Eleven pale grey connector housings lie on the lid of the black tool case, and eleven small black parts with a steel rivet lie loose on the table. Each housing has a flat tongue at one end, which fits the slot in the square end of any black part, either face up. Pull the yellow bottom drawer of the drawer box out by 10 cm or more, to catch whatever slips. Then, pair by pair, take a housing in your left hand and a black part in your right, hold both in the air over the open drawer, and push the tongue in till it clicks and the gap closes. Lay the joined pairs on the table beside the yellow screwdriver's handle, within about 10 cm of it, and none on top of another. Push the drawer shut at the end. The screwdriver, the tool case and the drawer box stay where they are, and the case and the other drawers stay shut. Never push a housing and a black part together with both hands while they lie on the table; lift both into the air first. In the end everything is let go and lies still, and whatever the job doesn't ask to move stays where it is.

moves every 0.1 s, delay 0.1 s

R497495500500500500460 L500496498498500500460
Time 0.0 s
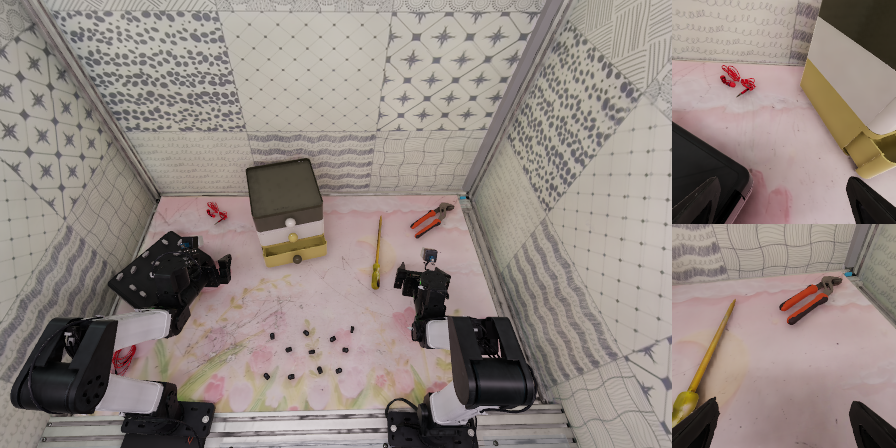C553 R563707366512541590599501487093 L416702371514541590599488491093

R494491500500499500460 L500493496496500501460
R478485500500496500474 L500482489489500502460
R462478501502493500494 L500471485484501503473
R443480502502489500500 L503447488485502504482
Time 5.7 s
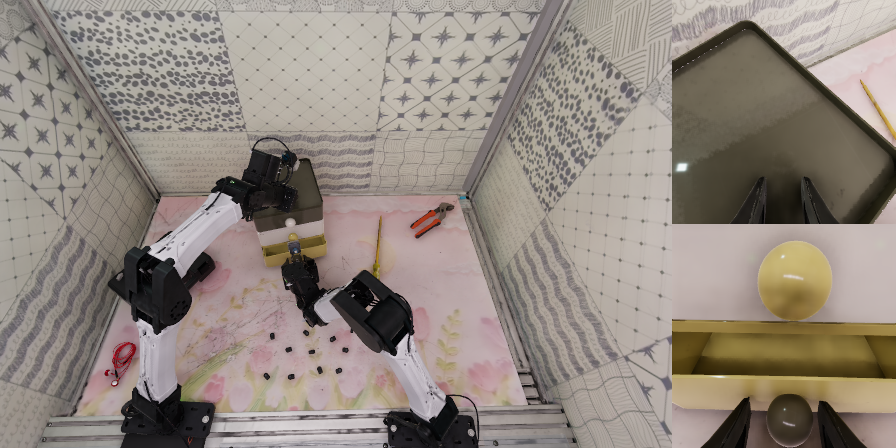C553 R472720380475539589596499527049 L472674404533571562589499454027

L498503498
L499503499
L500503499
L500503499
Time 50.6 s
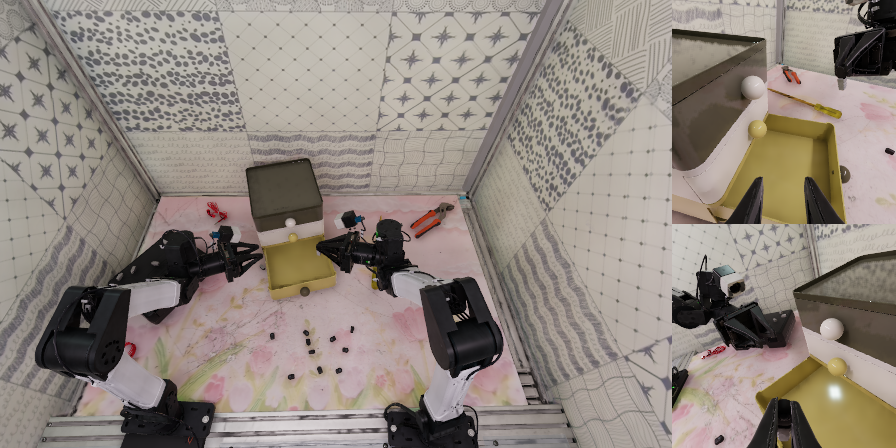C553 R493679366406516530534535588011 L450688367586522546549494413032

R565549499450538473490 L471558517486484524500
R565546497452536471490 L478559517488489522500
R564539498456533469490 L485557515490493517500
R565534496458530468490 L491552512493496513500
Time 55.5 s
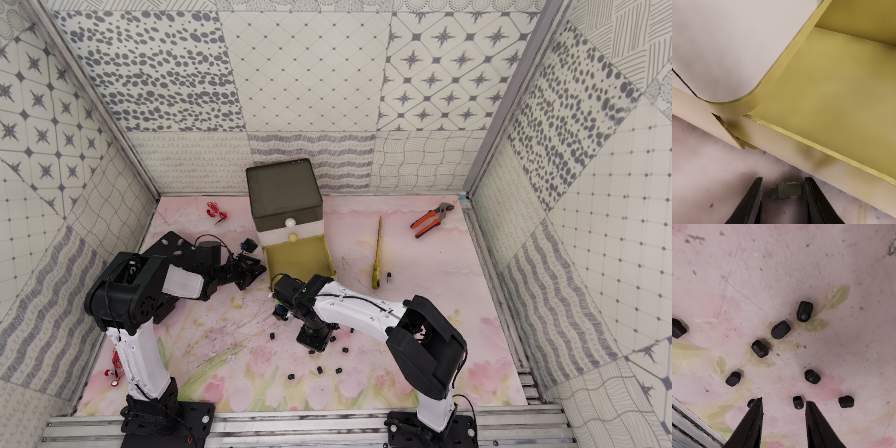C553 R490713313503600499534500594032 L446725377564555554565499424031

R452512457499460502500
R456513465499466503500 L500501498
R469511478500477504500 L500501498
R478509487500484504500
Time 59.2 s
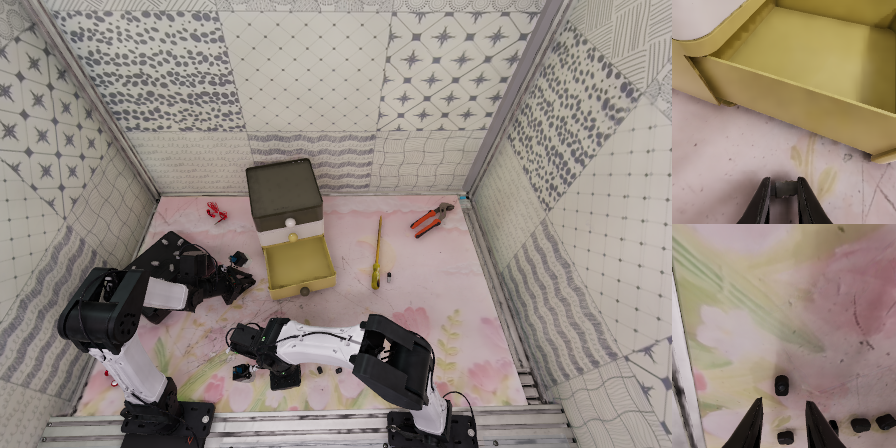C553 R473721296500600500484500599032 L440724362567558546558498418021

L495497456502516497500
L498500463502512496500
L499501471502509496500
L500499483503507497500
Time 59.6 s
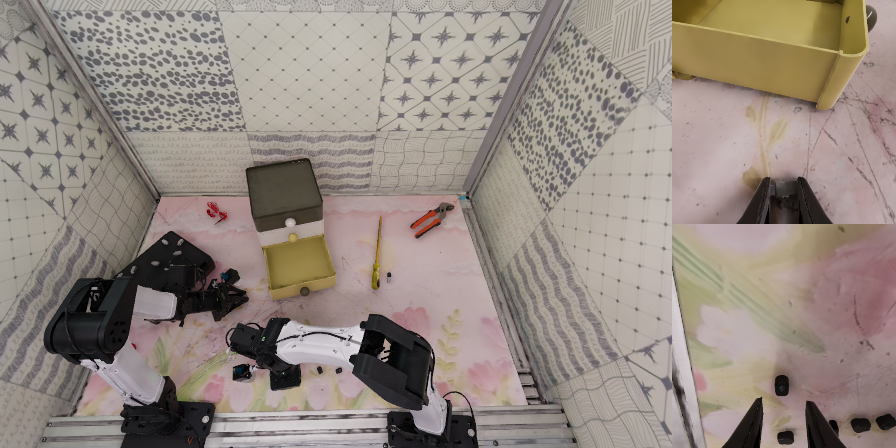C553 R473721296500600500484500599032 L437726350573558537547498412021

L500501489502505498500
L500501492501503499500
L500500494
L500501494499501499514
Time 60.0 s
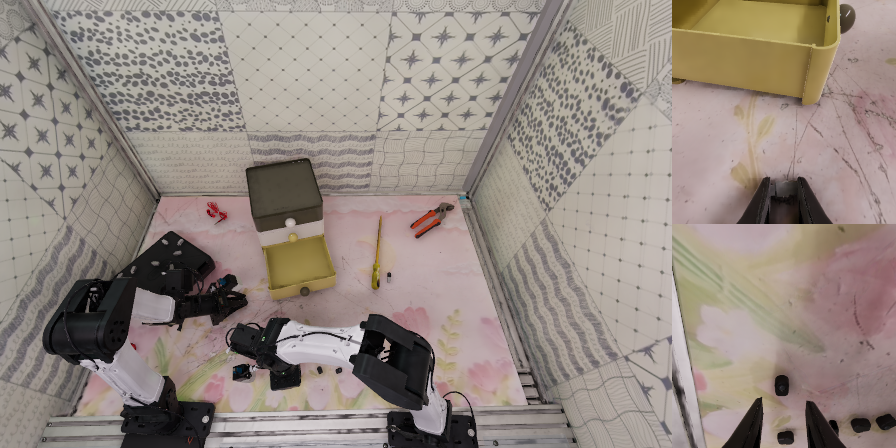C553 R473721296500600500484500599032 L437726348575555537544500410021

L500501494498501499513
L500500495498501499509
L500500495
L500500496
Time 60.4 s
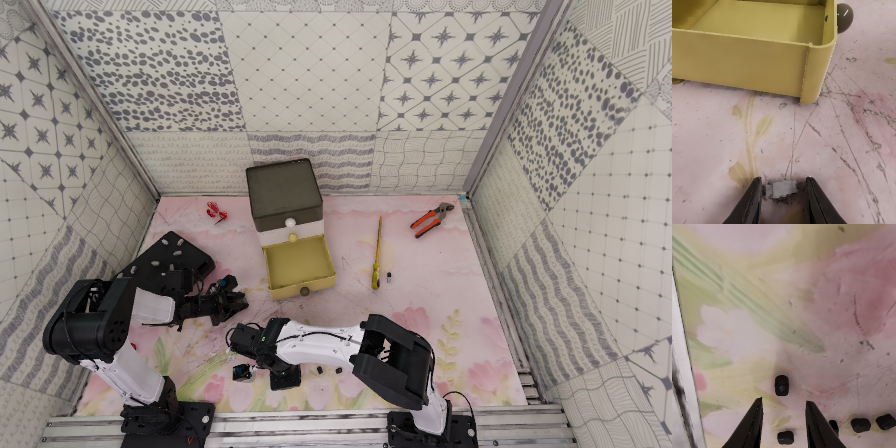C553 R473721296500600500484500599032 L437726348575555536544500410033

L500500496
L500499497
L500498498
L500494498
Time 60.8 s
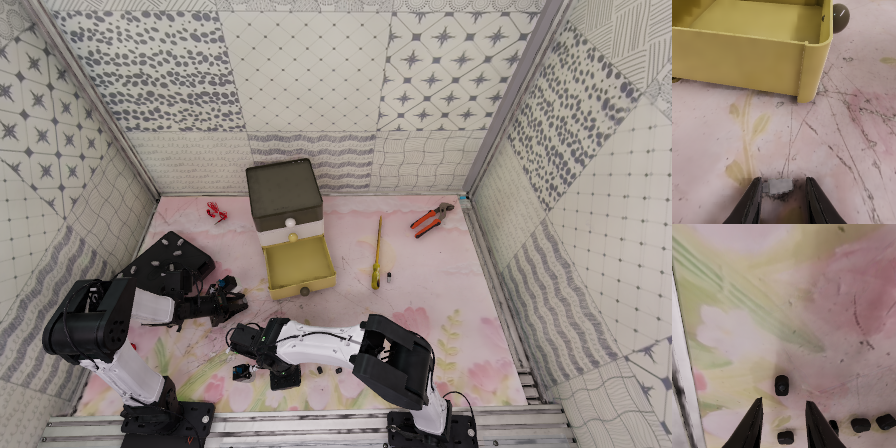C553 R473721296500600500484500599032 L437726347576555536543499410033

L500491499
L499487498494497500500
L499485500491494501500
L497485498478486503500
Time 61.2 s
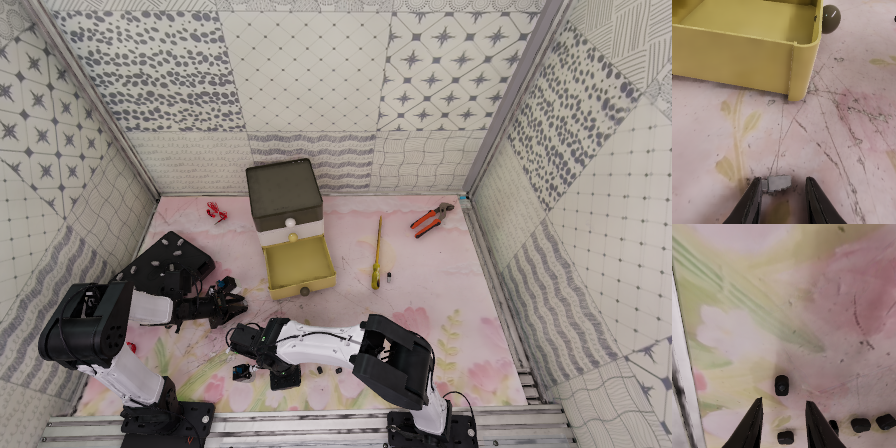C553 R473721296500600500484500599032 L437725344576556533543494410033

L495488497467479505500
L493489498458471509500
L491490497452464512500
L490489497452459515500
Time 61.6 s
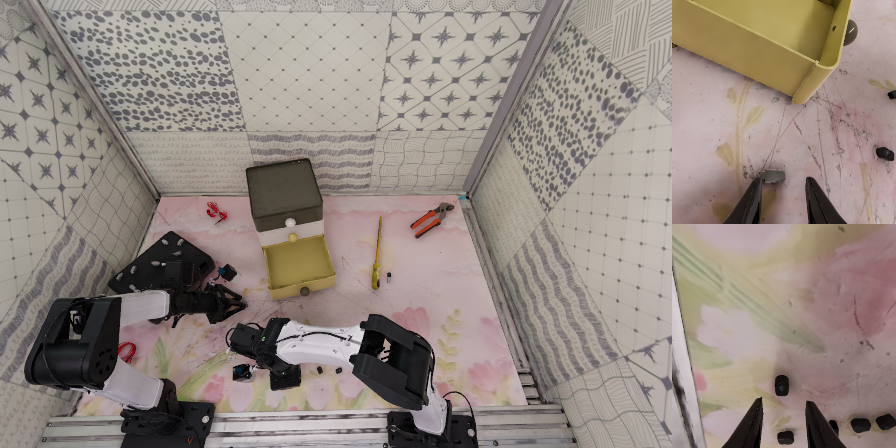C553 R473721296500600500484500599032 L437720344568568527558472423033

L489488497454456517500
L490487499460454518500
L490485502464452520500
L493492503470452522500
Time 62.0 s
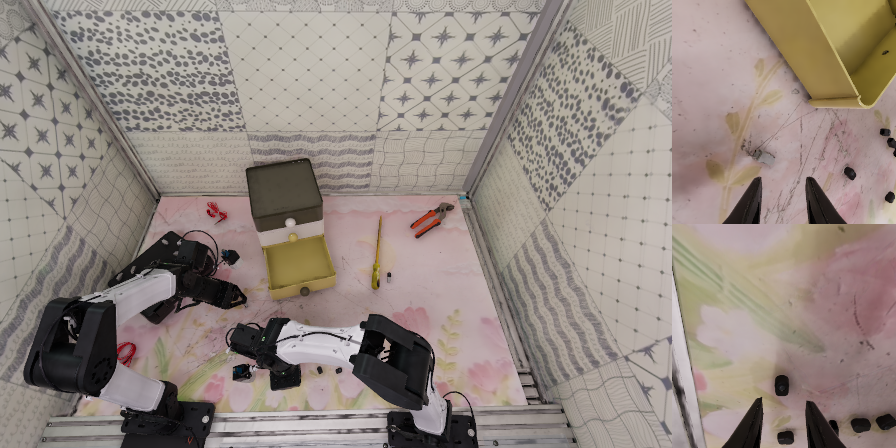C553 R473721296500600500484500599032 L437715344550585515583457465033

L495500504473452524500
L495510500476452525500
L494513499479452526500
L491513501486457525500
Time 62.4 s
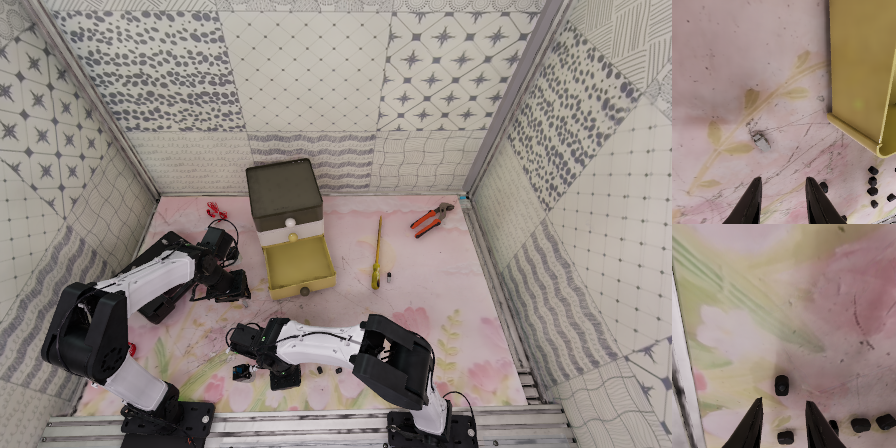C553 R473721296500600500484500599032 L439715345528596504595472512033

L490512503492461524500
L489509505497470519500
L490507506500477516500
L492504508502485511500
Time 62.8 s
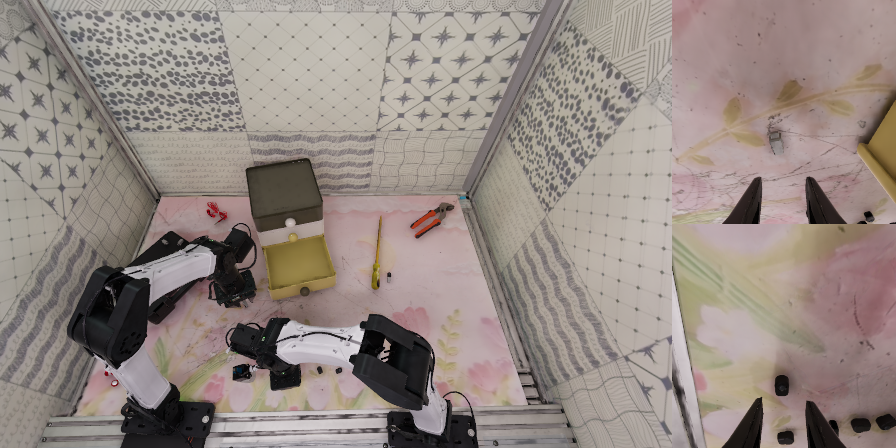C553 R473721296500600500484500599032 L439719343509600497590493544033

L494501509503491508500
L496499509504494506500
L497498509504496505500
L497498509504497505500
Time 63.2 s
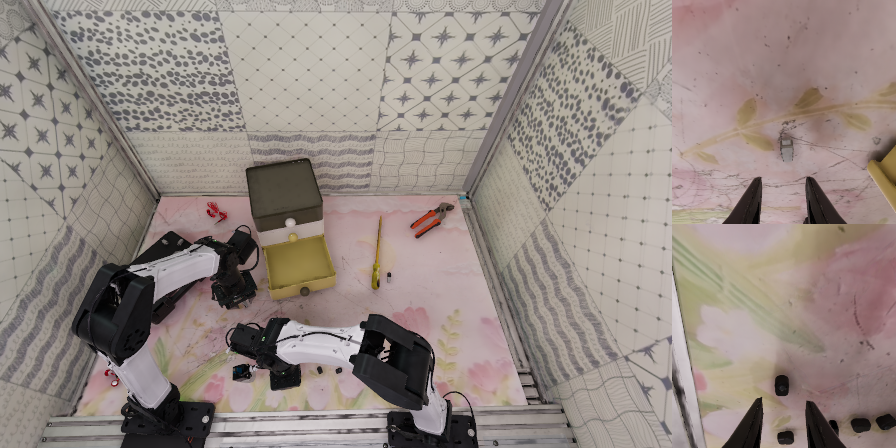C553 R473721296500600500484500599032 L438721343505600497586497551033

L498498508504498504500
L498498508503498504500
L499498508503499503500
L499499506502499502500
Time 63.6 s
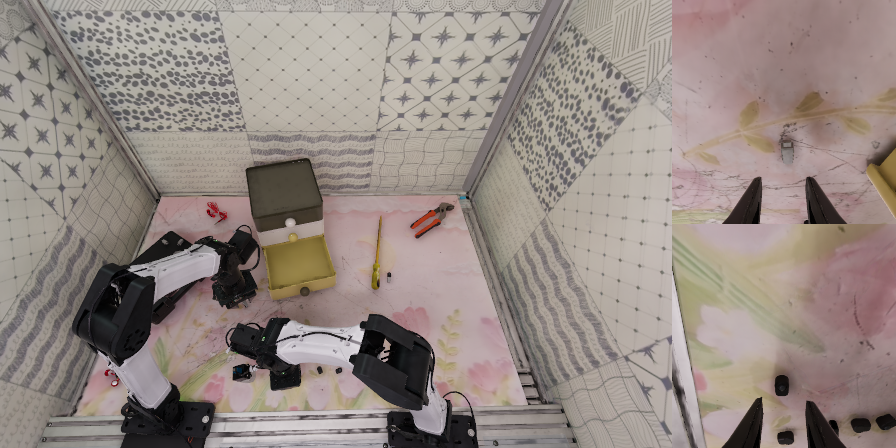C553 R473721296500600500484500599032 L438720344503600498585499552033

L499500503
hold
hold
hold
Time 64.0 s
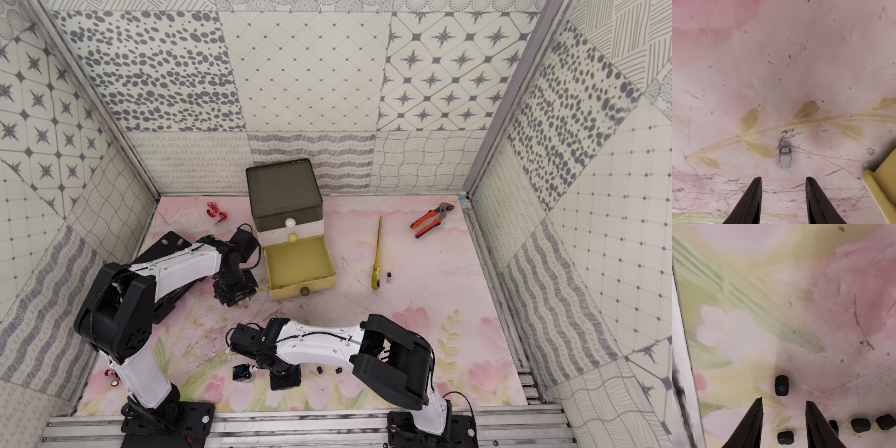C553 R473721296500600500484500599032 L437720345501600500585499553033

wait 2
R500504500 L501504499500499500500
R500508499499500500500 L501508499500497500500
R500508499 L501509499500497500500
R500510499 L500511498500497500500
R500510499 L500512497
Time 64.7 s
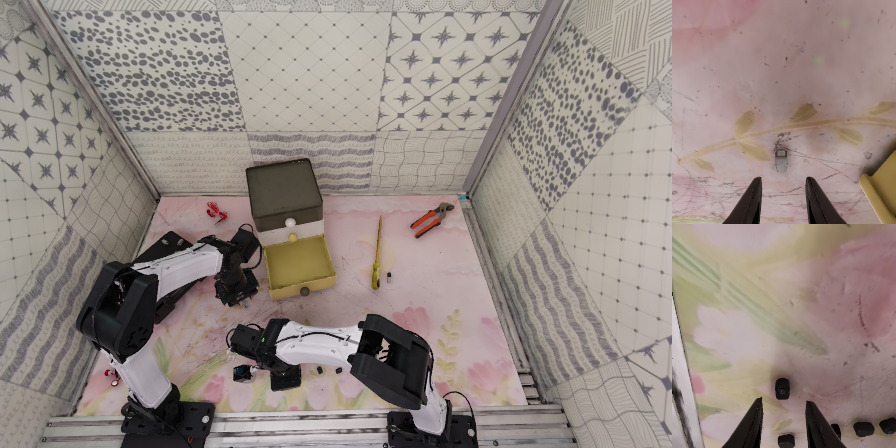C553 R473722296501600500484500599032 L438721346501600500584499555033

R499511499 L499514495499498500500
R499509499 L499513495
R498509500 L498513495
R498509500 L498513496
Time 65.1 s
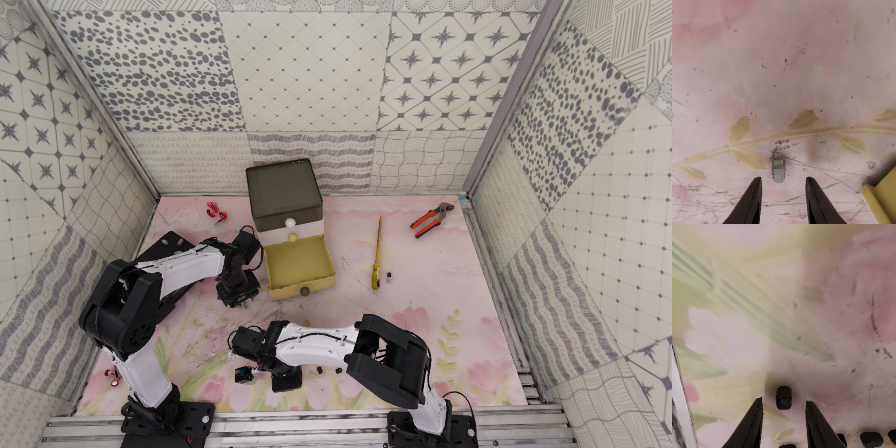C553 R474724296501600500484500599032 L438724346501600501583499556033

R498508500 L498511495
R498506500 L498509495
R498504500 L498507495
R499502500 L498506494
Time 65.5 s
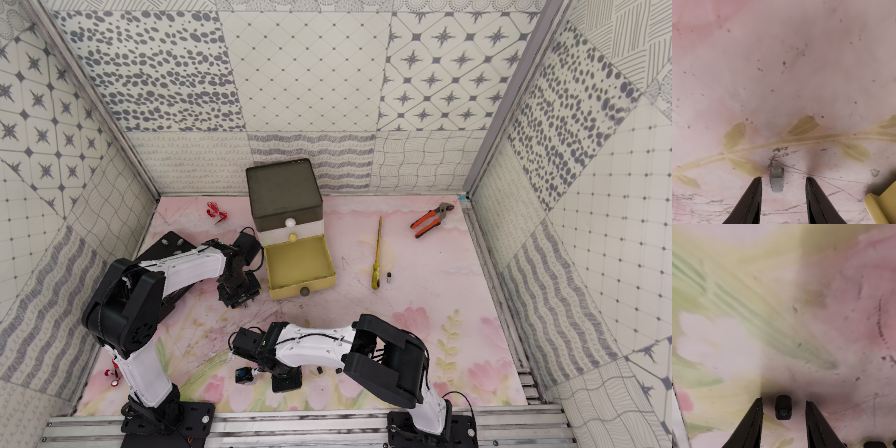C553 R473726296501600500484500599032 L438725347501600501583498556033

R499502499 L497506494
R500502499 L497506493
L498504495
L499502498
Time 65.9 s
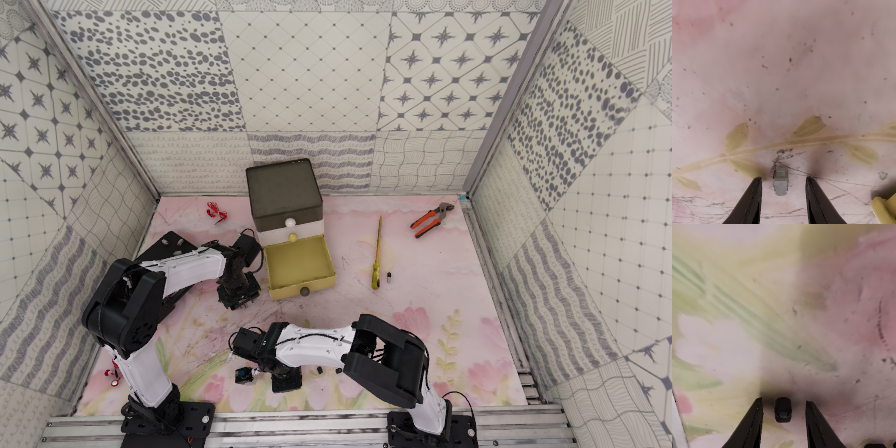C553 R473726296501600500484500599032 L438726345501600500583499556033

hold
hold
hold
hold
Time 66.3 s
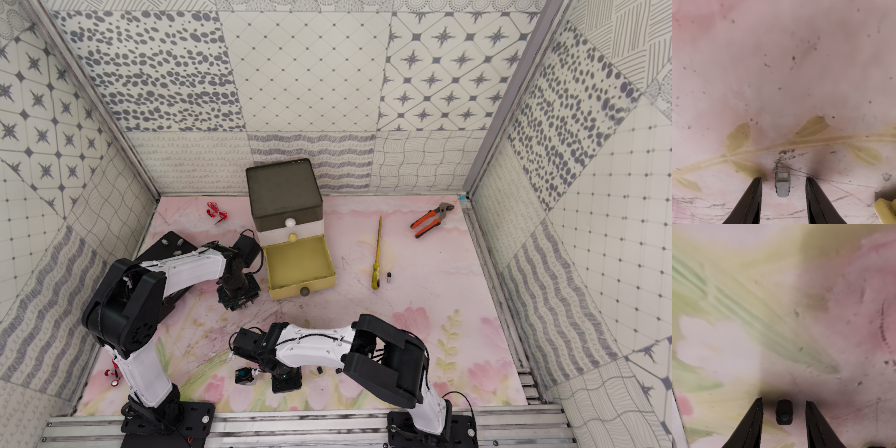C553 R473727296500600499484501599032 L438727345501600500583499556033

hold
R500501501500500500487 L501501498500499500483
R500501501500500500487 L502502497500499500483
R500502501500500500487 L501503498500500500485
R500503501500500500493 L501502499500500500494
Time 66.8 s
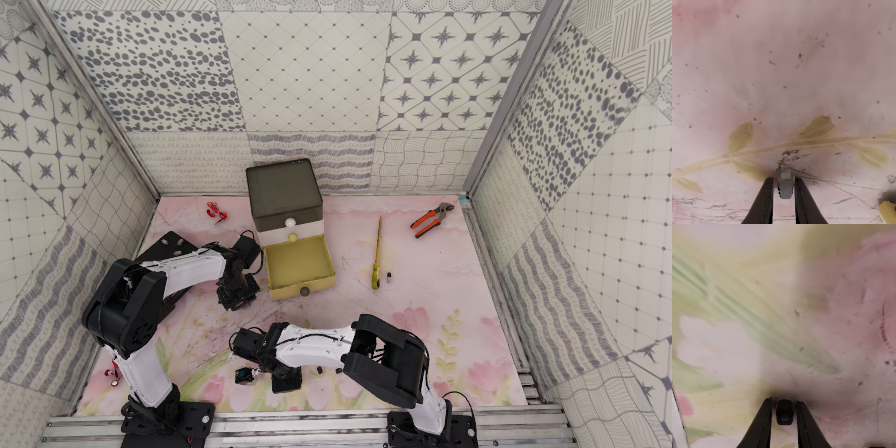C553 R473727296500600499484501599018 L438727345501600500582499557016

R500503500500500499492 L501502499500500500493
R500502501500500499495 L501502499
L501502499
L501502499
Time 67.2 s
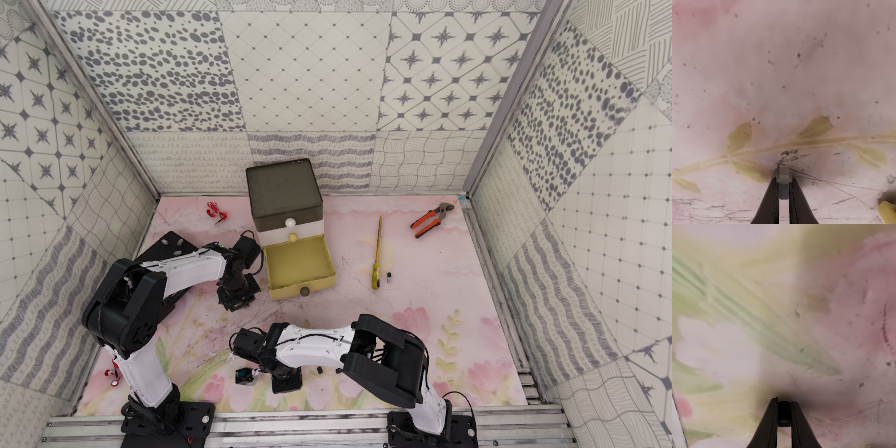C553 R473727296500600499484501599011 L438727345501600500582499557009

L501502499
R500496501500500500489 L501497498500501500491
R500490501500500500489 L500492498499501500491
R501478506499504503490 L501483499501502497491
R501467511498508507490 L502474500503503495491
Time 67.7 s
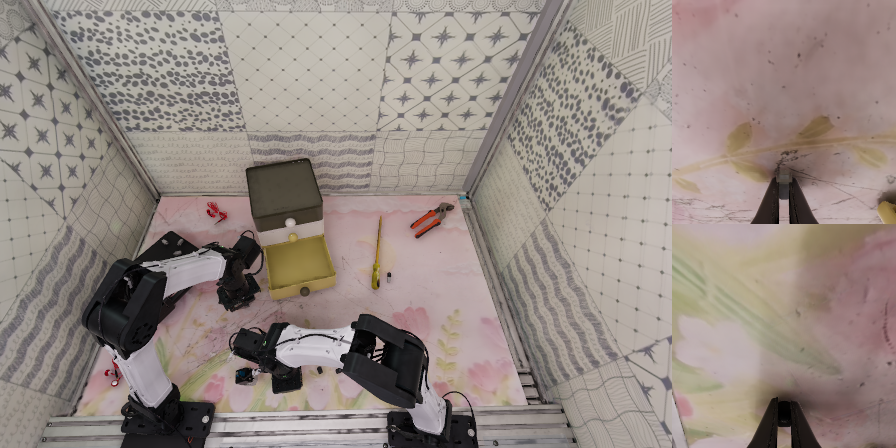C553 R473727296501600499484501599011 L438727345501600500582499557009

R496454520494516520490 L506463500508506486491
R490442530492523533490 L510453502513510479491
R485436539492527547490 L515448507522516471492
R480437542492528556490 L521448514529521467491
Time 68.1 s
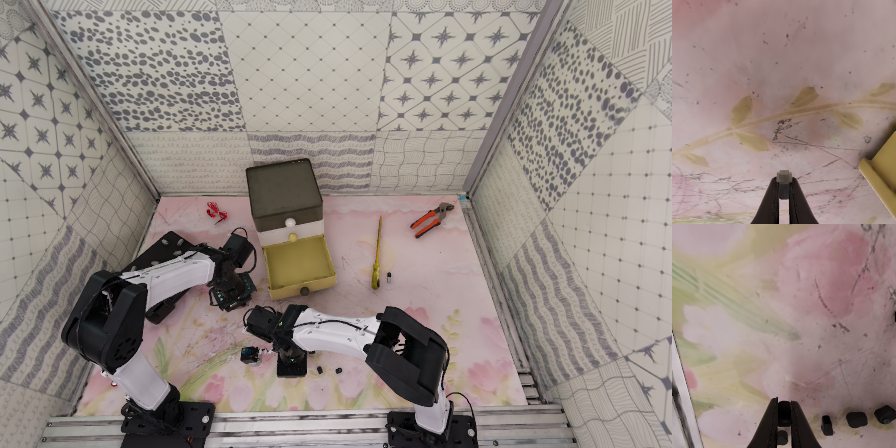C553 R475717303485599494500506600011 L439719343513599505584486553009

R479440545495524559490 L527449518535526467491
R479439548498520560490 L531447521540529469491
R480436550504514559490 L535445525546532472491
R483431551508510559490 L536443528551534474492
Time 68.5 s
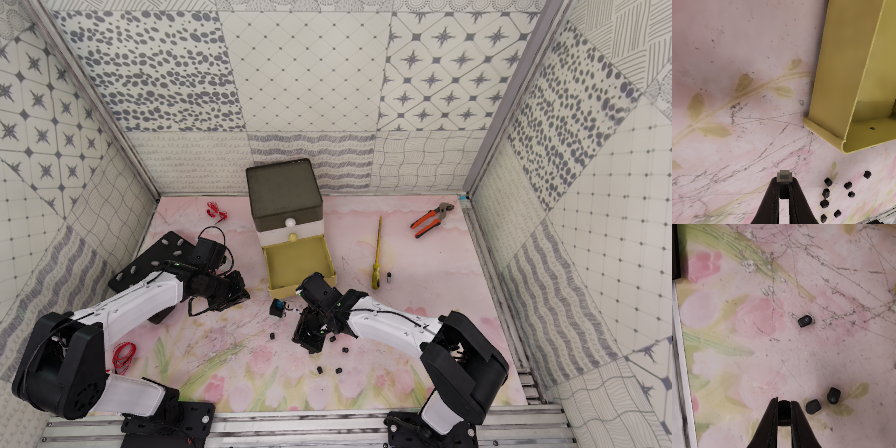C553 R477707316440580499524520595011 L443709344543587525583451528009

R487430550513504556490 L537442532557535476492
R491428549517500554490 L537440536562535478491
R495433546519494548490 L536441538566536481491
R499443541520490542490 L535441539570535483492
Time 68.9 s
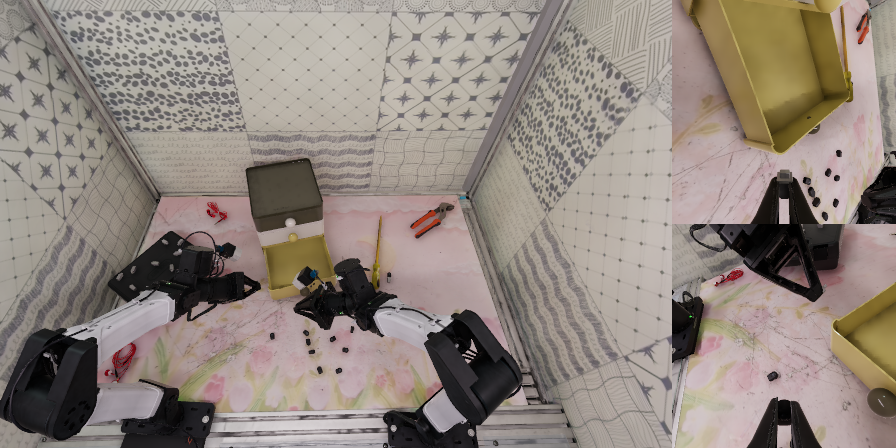C553 R477697332411544511525528593011 L452701349569561539571432480009

R501453539519486535490 L531454537568534486492
R503457537519484530490 L528464531566533489491
R500454543521483525490 L528468528562531491492
R500452546523483522490 L528469526559529492492
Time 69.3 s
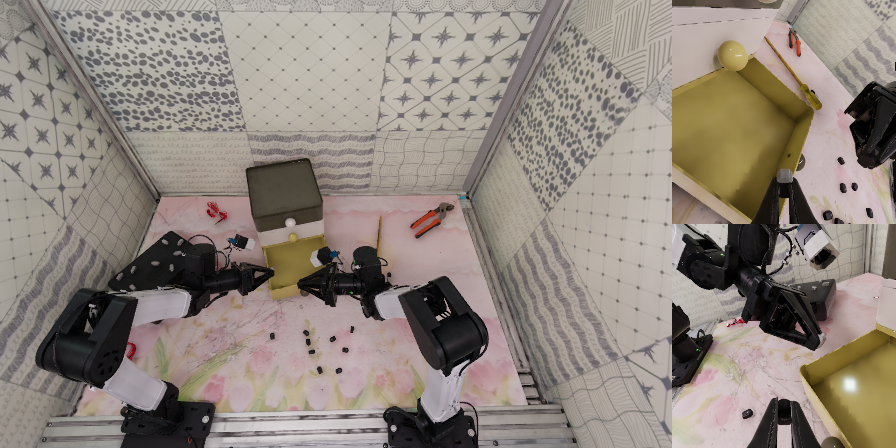C553 R478694348401515507510527596011 L460701358587533537550445433009

R497453542523484517490 L530459526556527492492
R496459536521485512490 L530454522553525491492
R492468524517487508490 L527455514544520492492
R489476517513489505490 L524461506535517494492
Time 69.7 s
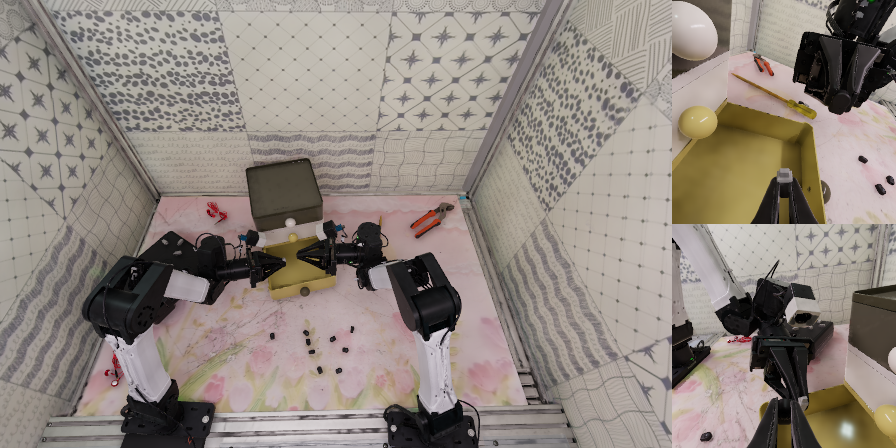C553 R477685364400499494494510599011 L468699366595516526529474408009

R490486507508492503490 L517469502525512495492
R491492502504495502490 L512473502519508496492
R494493499503497502490 L507478503514505497492
R495491499503498502490 L504481503512504498492
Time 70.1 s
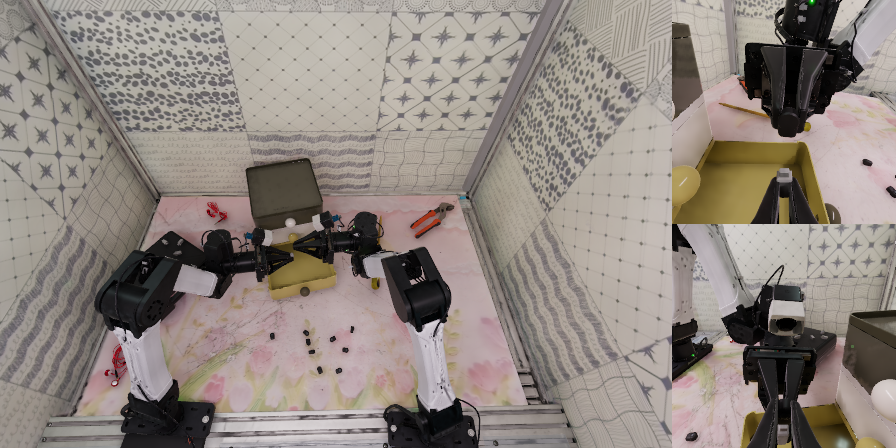C553 R474683367401497486486504599011 L473695366598509518519489402009

R496489499504499502490 L503481504511503498492
R497488500504500502490 L502482504510503498492
R497488500504500502490 L502483503510503498492
R497488500504500502490 L502483503509503498492
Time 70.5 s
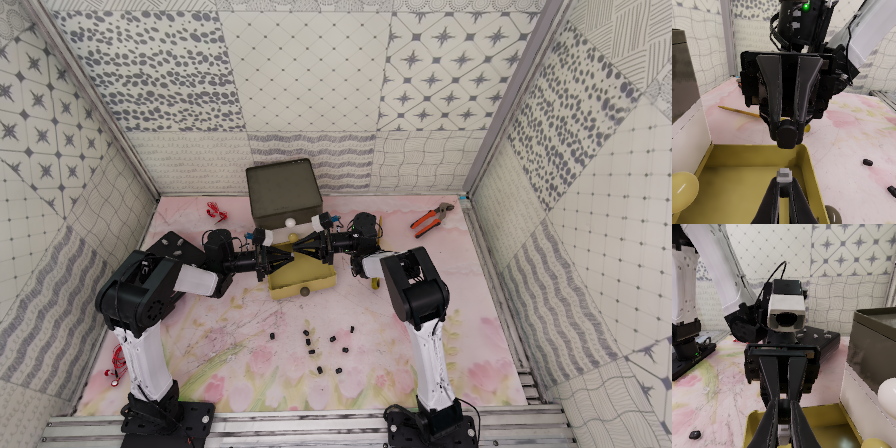C553 R474683367401497485484505599011 L473694366598509517518491402009

R497489500504500502490 L502485503508502498492
R498491500503500501490 L501489502506501498492
R499494500 L500493501504500499492
R500496500 L500495501
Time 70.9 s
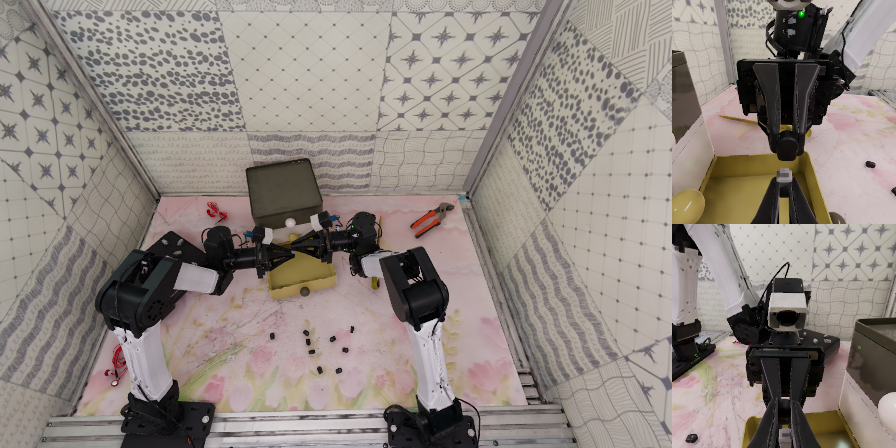C553 R473682367401496484484502599011 L474691367599506515515497401009

R500496501 L500497501
R500496501 L500497501
R500496501 L500497501
R500496500 L500497500
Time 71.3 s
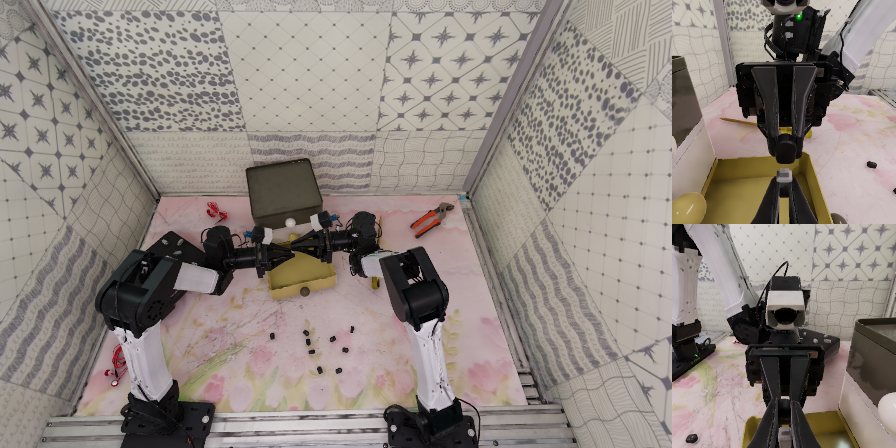C553 R473682367401496484484502599011 L474691367599506515515498401009

R500496500 L500498500
R500496500 L500498500
R500496500 L499498500
R500496500 L500498500
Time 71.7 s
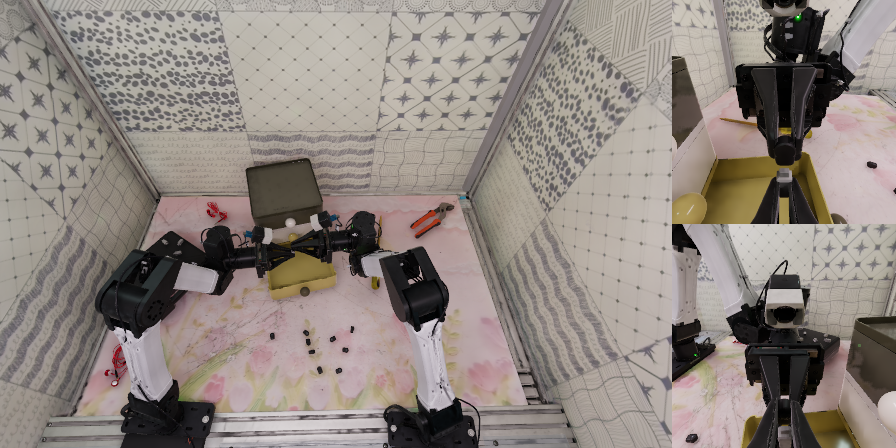C553 R473682367401496484484502599011 L474691367599506515515498401009

R500497500
hold
hold
hold
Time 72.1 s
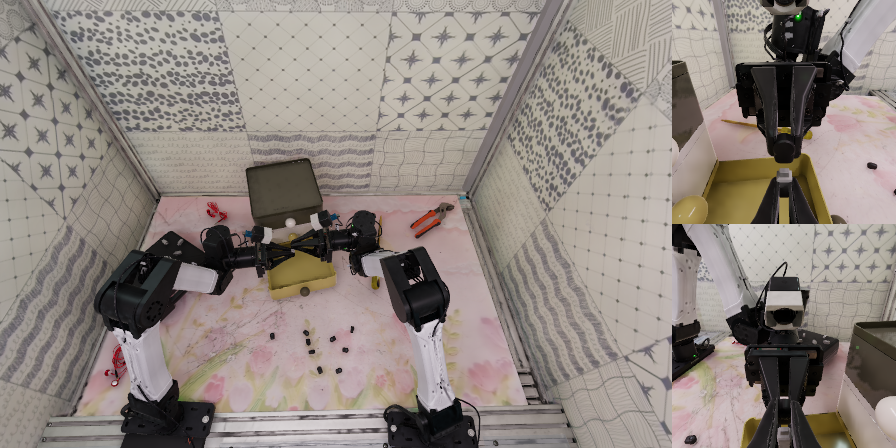C553 R473681367401496484484501599011 L474690367599506515516499401009

hold
R500502500 L500499500
R500504500 L500497499
R500505500 L500495499
R500507500 L501495499
R500515499496500498490 L501490500502501499492
R501524498493499497490 L501484501506501498492
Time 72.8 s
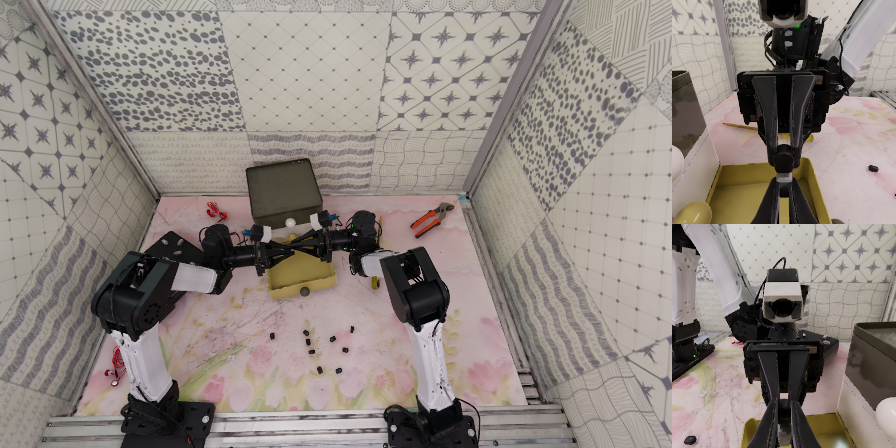C553 R473681367401496484484501599011 L474688367599505516516501401009

R501534496488498495490 L502474501511502497492
R501543494484498494490 L502464501516502495492
R502553492480497492490 L502455499520503494492
R502563489475496490490 L503444499526504493492
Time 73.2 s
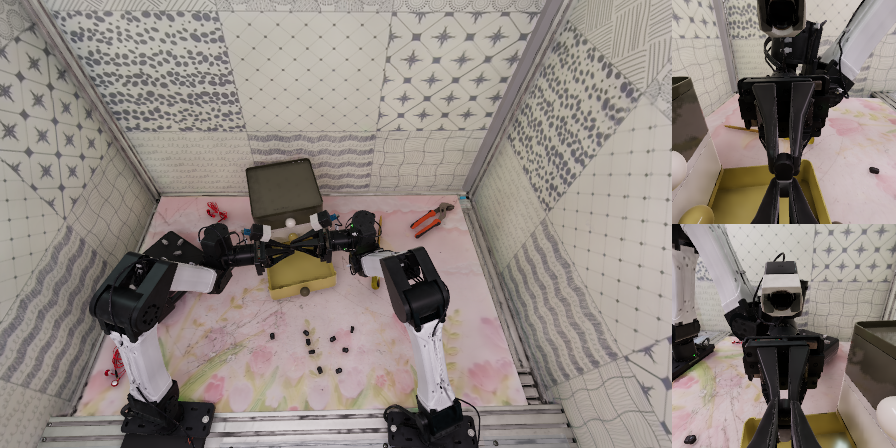C553 R473681367401496484484501599011 L474687367599504516516502401009

R503573486471495489490 L503433497532504491492
R504583483465495487490 L503421495537505489492
R503563489474497490490 L502443497527504492492
R501543494483498494490 L502465500516503495492
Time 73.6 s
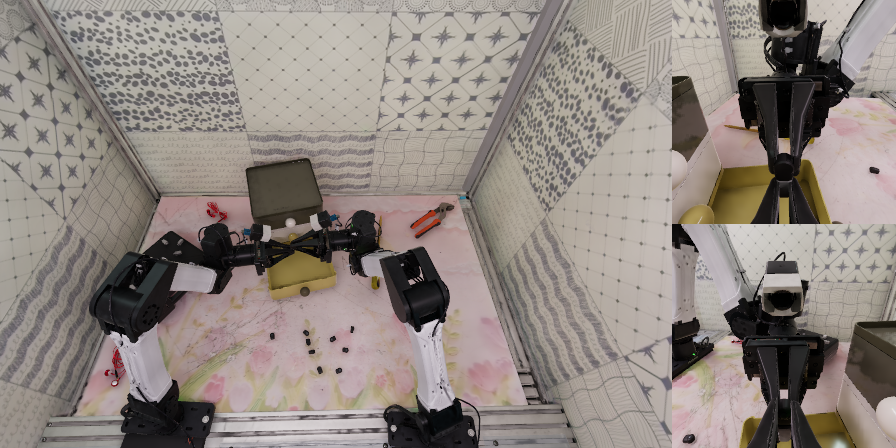C553 R473681367401496484484500599011 L474687367599505516516502401009

R501522497491499497490 L501486500506502498492
R501503501500501501490 L500508499496501501492
R501504500 L500507499496501501492
R501506500 L500506499497501501492
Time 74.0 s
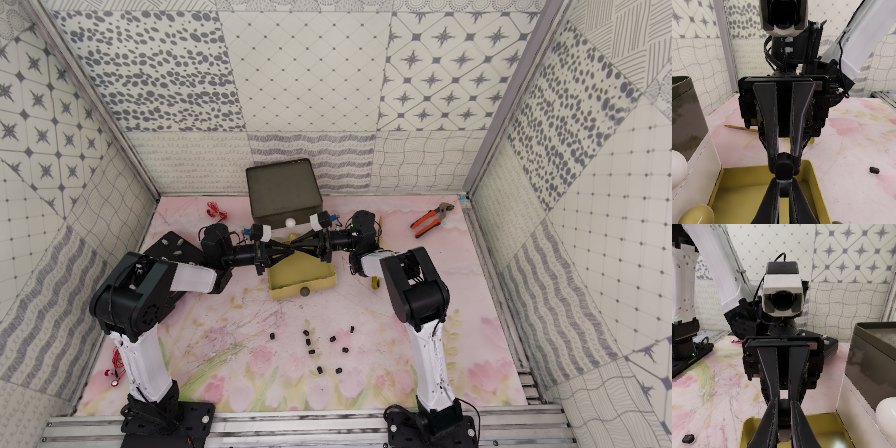C553 R473681367401496484484500599011 L474687367599505516516502401009

R501507500 L500506499497501501492
R501507500 L500506499497501501492
R501508500 L500506499497501501492
R501508500 L500506499497501501492
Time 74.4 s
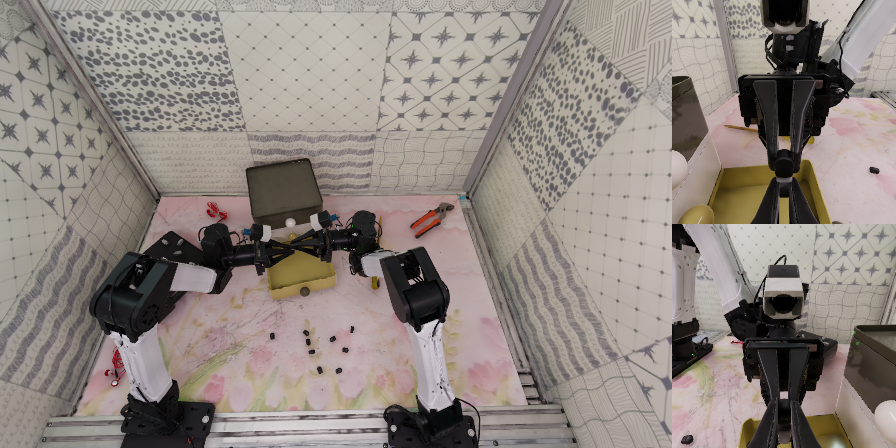C553 R473680367401496484484499599011 L474687367599505516516501401009

R501509500497500499490 L500505499
R500510500497500499490 L500503500
R500510500497500499490 L500502500
R500510500497500499490
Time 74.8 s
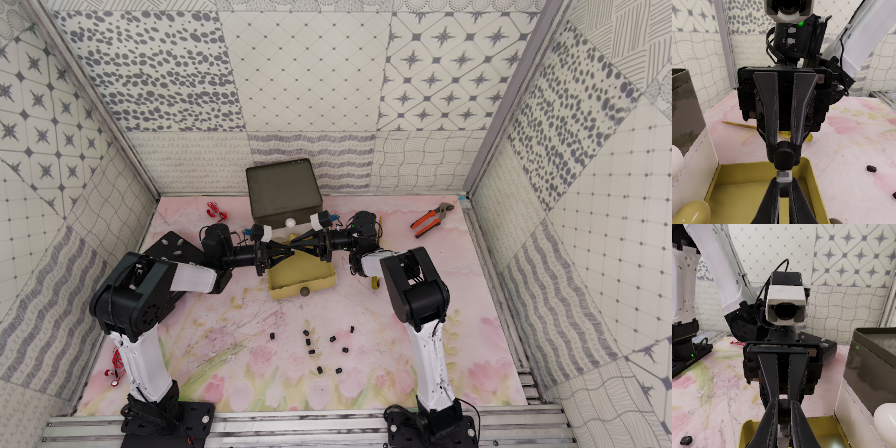C553 R473680367401496484484498599011 L474688367599506516516499401009

R500509500497500499490
R500507500
R500505501
R500504500
